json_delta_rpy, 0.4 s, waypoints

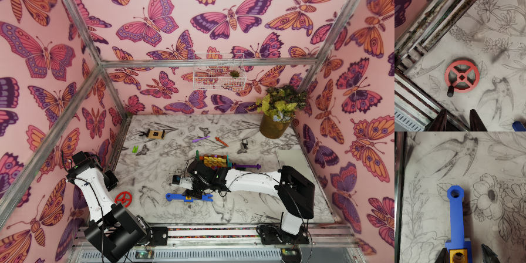R 168 129 97, 5 64 -76, 100 -7 1, 32. L 159 454 151, 12 12 -99, 71 -71 -1, 28. Camera -120 61 885, 63 1 -78, -1 -100 -2

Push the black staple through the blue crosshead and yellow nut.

{"right": {"position": {"x": 79.7, "y": -111.2, "z": 27.9}, "rotation": {"roll": -10.5, "pitch": 8.3, "yaw": -26.6}, "grip": 0.34}, "left": {"position": {"x": 0.1, "y": 0.0, "z": 0.1}, "grip": 0.28}}
